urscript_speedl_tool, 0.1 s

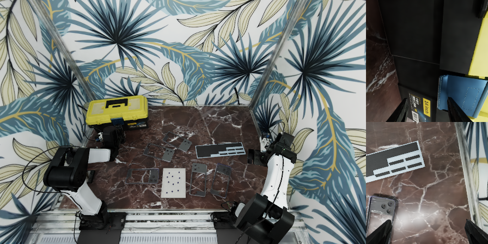R 370 724 348, 8 91 41, 98 -1 -17, 93. L -379 781 572, -16 39 91, -7 -92 39, 52. Camera 878, 0 78 62, 100 0 0

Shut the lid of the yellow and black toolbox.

speedl(in_tool([0.000, 0.000, 0.000, 0.00, 0.00, 0.00]), a=5) # right
rq_move(0) # right
speedl(in_tool([0.000, 0.000, 0.000, 0.00, 0.00, 0.00]), a=5) # left
rq_move(113) # left
